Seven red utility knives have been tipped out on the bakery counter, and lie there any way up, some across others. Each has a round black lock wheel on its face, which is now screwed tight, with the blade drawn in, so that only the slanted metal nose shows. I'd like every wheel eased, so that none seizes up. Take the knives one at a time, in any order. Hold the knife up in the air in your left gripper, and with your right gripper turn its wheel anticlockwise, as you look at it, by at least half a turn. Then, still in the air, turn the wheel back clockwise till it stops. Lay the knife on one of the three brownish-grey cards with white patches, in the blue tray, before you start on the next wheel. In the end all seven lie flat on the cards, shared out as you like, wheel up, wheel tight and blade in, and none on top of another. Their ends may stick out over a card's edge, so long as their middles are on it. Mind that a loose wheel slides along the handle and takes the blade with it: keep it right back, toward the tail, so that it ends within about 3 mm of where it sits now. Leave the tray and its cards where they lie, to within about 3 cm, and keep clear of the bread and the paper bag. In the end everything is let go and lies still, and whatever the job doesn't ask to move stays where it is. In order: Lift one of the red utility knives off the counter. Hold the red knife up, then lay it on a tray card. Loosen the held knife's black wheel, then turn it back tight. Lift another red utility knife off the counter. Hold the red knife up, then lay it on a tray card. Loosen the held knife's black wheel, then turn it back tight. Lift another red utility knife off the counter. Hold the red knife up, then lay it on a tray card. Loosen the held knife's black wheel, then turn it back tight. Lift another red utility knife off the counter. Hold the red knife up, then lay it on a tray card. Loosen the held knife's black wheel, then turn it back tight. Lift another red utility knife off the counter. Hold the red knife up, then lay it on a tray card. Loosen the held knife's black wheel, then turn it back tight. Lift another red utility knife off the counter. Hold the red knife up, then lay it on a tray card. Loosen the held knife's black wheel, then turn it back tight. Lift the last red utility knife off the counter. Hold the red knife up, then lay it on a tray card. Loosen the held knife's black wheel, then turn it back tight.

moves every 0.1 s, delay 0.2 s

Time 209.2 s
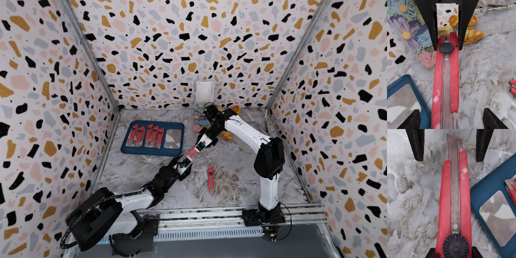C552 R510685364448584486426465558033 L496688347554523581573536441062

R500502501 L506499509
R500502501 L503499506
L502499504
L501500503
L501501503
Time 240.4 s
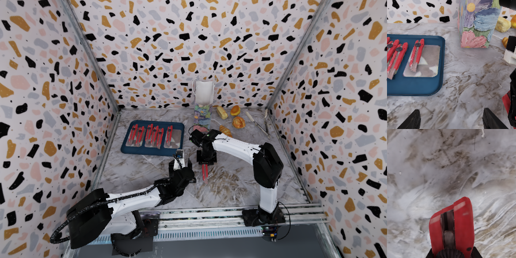C552 R518703350496600502600504497032 L491685342506537593600498494062

R472481508501504513490 L493501472502496522500
R466482510501505515490 L491502476502497524500
R464483510502506516490 L491504479502498524500
R458480513503506518490 L490507480502499526500
R455479514504505520490 L489508482503500528500
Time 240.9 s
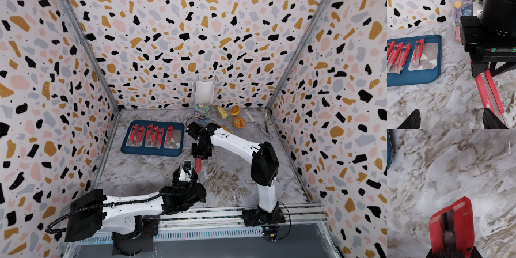C552 R509697353483598503598517494032 L496681330504536593599514490062

R455478514504504519490 L490506485503500527500
R466483510503503515490 L488511505503499521500
R477487505502502510490 L487515524503498516500
R485491501502501507490 L487519534503498513500
R487491500502501506490 L490520529502499511500
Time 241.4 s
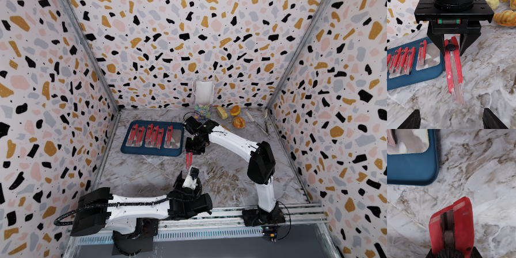C552 R499693358469595507594532489032 L496681328500536593594531488062

R487491500502500505490 L498517523501502508500
R488492500502500505490 L501517520501502507500
R490492500502500504490 L499520518500502508500
R492494500502500504490 L498522515499501508500
R496494501 L497521512498501508500
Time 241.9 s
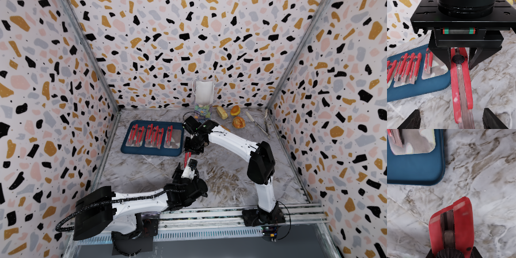C552 R497692358466594508593534489032 L494683338497533594594534491062

R498496501 L497520510498501507500
R501496500 L495521509498501508500
R502497499 L495522508498500508500
R502497499 L494523508498500508500
R502497499 L494522506498500507500
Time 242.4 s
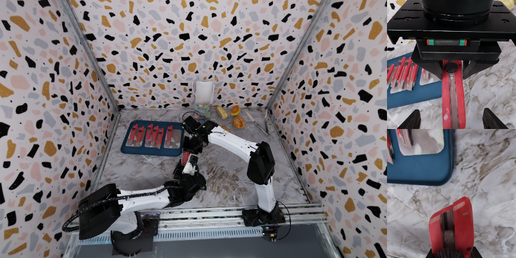C552 R495692358464593509592537489032 L494684343498532595593534490062

R502497499 L494520503498500507500
R502497499 L494519501497500507500
R502498499 L494520499497500507500
R502499499 L493520499497499507500
R502501499 L493519499497499507500
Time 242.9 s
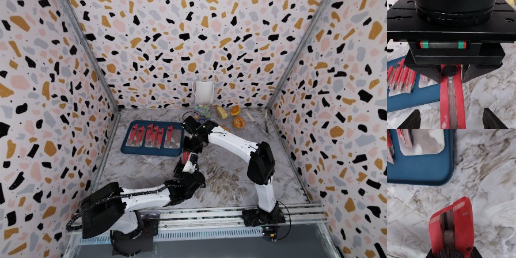C552 R495691358464593509592537489032 L495685344499532595593534489062

R501502499 L493517499498499506500
R501502500 L494510500499499504500
L497504500
hold
hold
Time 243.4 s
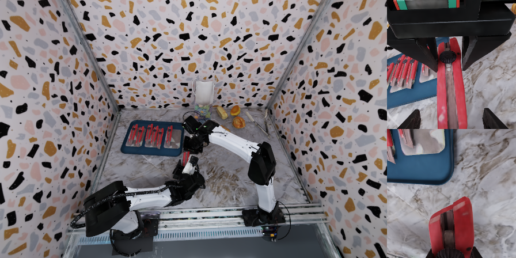C552 R495691358464593509592537489032 L493690344496535594591540489062

hold
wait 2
L500499500500500500460
L500499500500500500460
L500499500500500500460
R501502500 L499499500500499500473
